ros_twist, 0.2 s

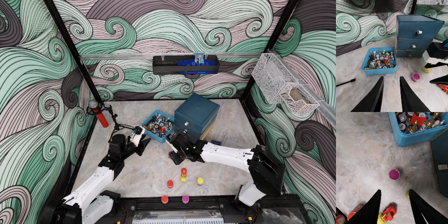R 241 -1 84, 38 32 -87, 65 -76 0, 57. L 295 153 170, 71 -61 -34, -65 -76 0, 32. Camera -130 38 871, 65 0 -76, -2 -100 -1

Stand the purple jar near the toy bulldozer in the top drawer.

right_twist: {linear: {x: 0.022, y: 0.017, z: -0.054}, angular: {x: 0.00, y: 0.00, z: 0.00}}
right_gripper: {position: 0.056}
left_twist: {linear: {x: 0.000, y: 0.000, z: 0.000}, angular: {x: 0.00, y: 0.00, z: 0.00}}
left_gripper: {position: 0.032}
